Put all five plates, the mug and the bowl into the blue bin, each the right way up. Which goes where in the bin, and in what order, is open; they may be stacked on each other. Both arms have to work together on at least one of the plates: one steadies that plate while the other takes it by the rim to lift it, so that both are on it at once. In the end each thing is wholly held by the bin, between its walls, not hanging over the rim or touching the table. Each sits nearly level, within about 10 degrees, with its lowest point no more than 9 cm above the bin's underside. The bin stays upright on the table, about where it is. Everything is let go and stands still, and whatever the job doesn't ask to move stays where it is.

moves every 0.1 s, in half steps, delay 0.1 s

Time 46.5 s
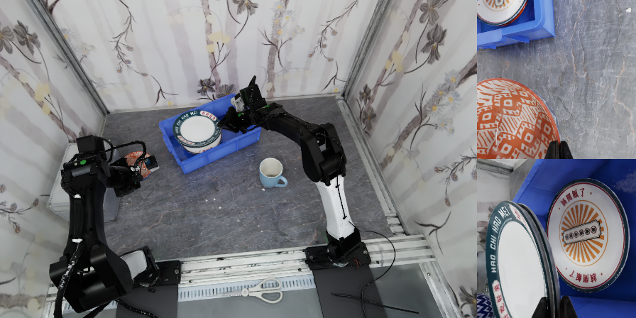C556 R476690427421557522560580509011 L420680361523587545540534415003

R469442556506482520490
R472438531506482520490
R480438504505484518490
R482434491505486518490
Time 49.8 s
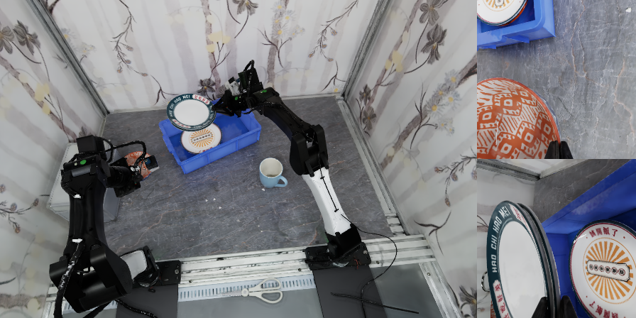C556 R471683438414549517551584518011 L420680361523587545540534415003

R510614502499492475490
R510642502495492473490
R510666502493494472490
R509672500491494476491
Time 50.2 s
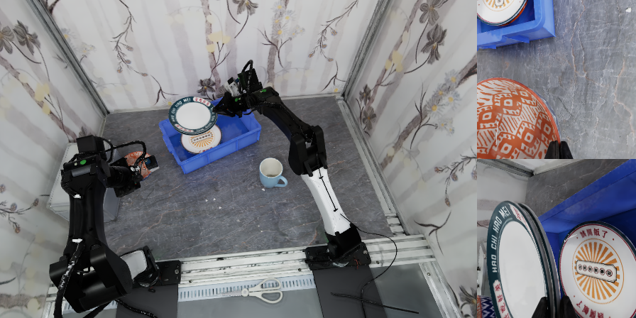C556 R472689439417553516556579524011 L420680361523587545540534415003

R506666496492494479490
R504654497492496483491
R501646498493496486491
R503632499494498490491
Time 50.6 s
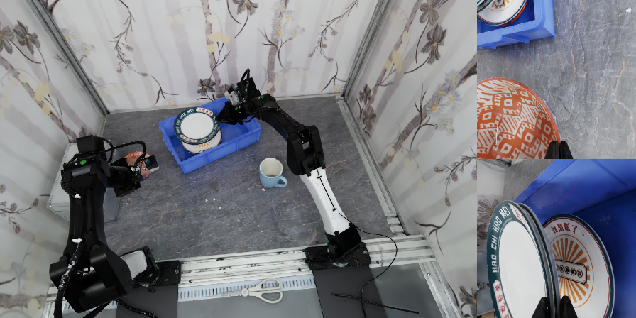C556 R473699438420558515560576524011 L420680361523587545540534415003

R502620496493498492491
R503606495493498492491
R501596494493498492490
R503586495493496492509
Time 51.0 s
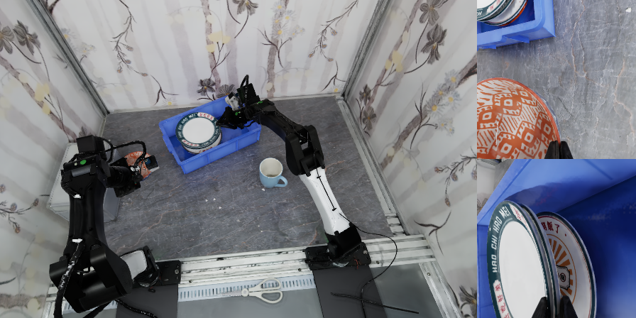C556 R473705439421558516561576525011 L420680361523587545540534415003

R503584493491498491500
R504576491488498492514
R503570488488498492511
R503568488486498491509
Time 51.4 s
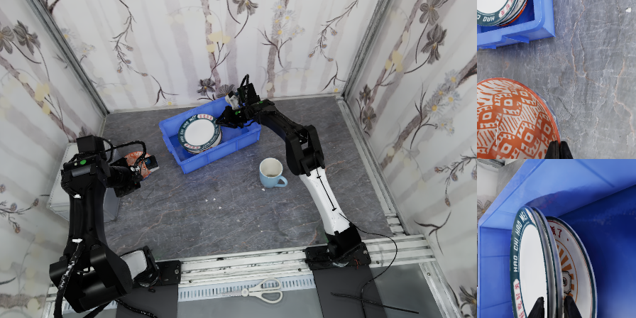C556 R473705440420557517560576526022 L420680361523587545540534415003

R504564486487498490500
R504564486487498490500
R505568485485498489500
R505570485485498489500
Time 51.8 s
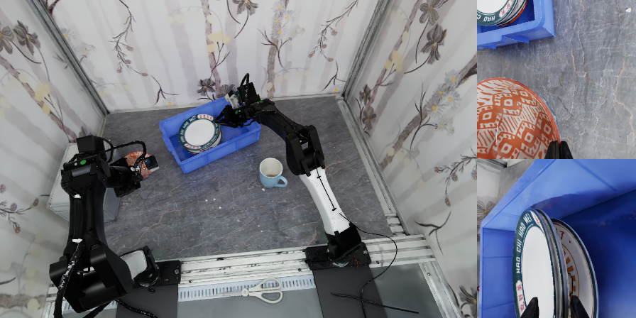C556 R473704440420557518560576527024 L420680361523587545540534415003

R505572485485498489500
R505574485485498489500
R506574483484498488500
R505572485485498489500
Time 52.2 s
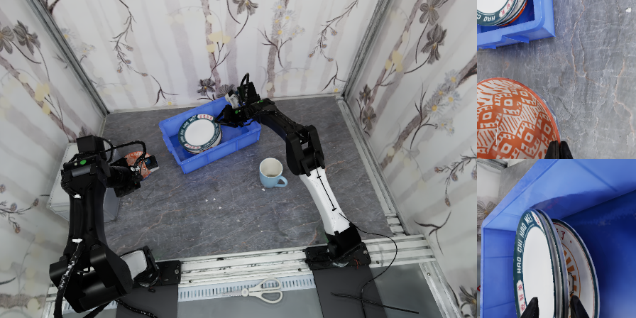C556 R473704440420557517560576526024 L420680361523587545540534415003

R504568486486498491500
R503552488490498493500
R500526491495498496500
R499508493
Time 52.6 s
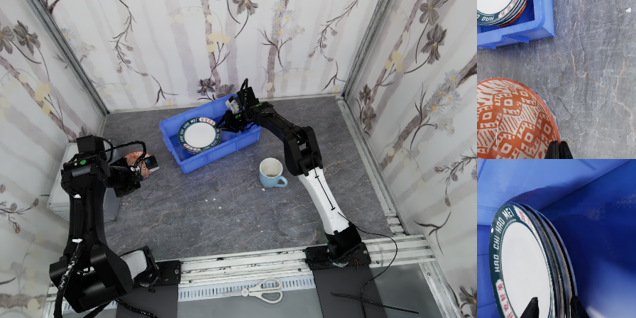C556 R474711439422561514562575523024 L420680361523587545540534415003

R500508496
R500508496
R500508496
R500508496
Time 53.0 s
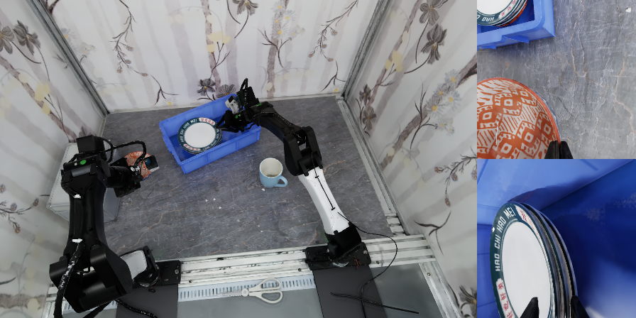C556 R474711439422561514562575523024 L420680361523587545540534415003

R500510496
R500508496
R500508496
R500508496
R499508497
R501506498
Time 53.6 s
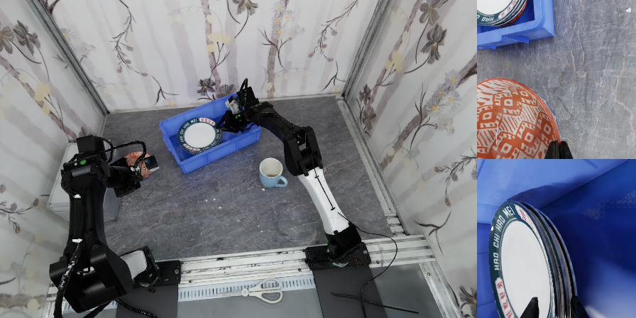C556 R474712438422561513563575523024 L420680361523587545540534415003

R501506498
R500506500
R500506500
R502504501
R502504501
R504504502
R505502503
R513498506
R518496509
R524488511
R529480514
R527460513501502503500
R524438514504502506500
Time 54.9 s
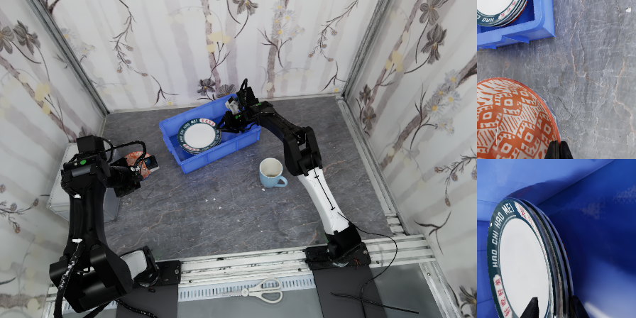C556 R475712437423563511564574521024 L420680361523587545540534415003

R522398510508504511500 L505490509
R520360505511506514500 L511482519
R534330485519504511511 L528472544
R547308465526504506511 L540460570
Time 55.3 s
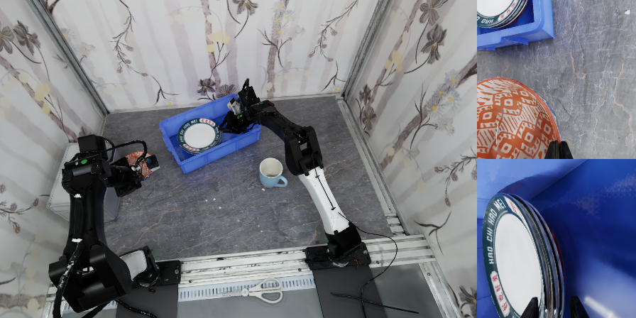C556 R477711436424564510565574519026 L421680362523587544540533414003

R572322441537496496518 L557460600
R590352432548492487512 L563466620504492502498
R607400418556486475520 L568476633505490503498
R615432415561482469514 L568482642505488503498
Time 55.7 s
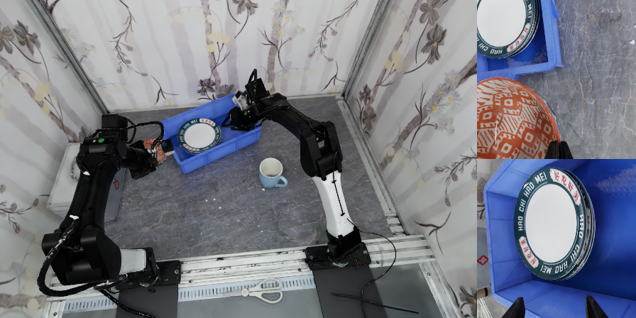C556 R486693423427567512568568528048 L433676375526588540536530412003

R620446415566480467521 L567486644508488502498
R620446419569478466513 L570486648510488502498
R619442421571478467520 L571494644512488503498
R618442423572478465513 L572502642512490503498
